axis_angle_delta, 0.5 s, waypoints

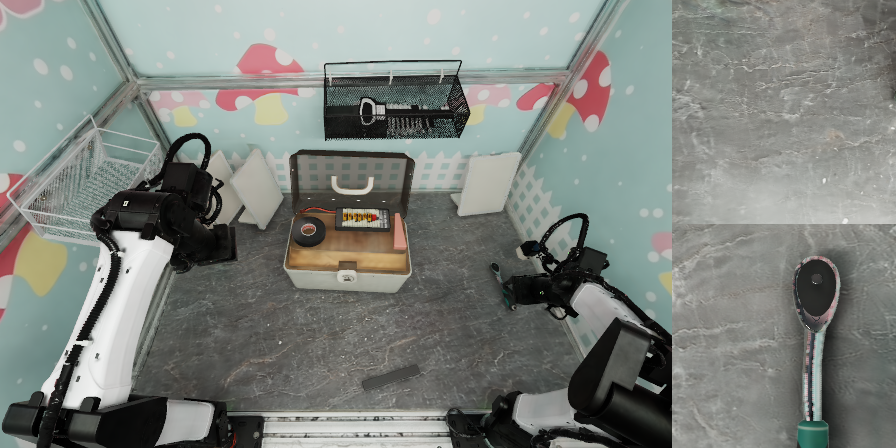R 317 -435 77, 55 8 -83, 11 -99 -3, 42. L 288 293 276, 34 6 -94, 19 -98 1, 68. Camera -55 44 795, 63 0 -77, -1 -100 0

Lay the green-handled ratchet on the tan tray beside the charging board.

right position: 0.0 -1.0 -0.3; rotation: -0.36 -0.33 -0.87 2.7; gripper: 4.2
left position: 0.0 0.0 0.0
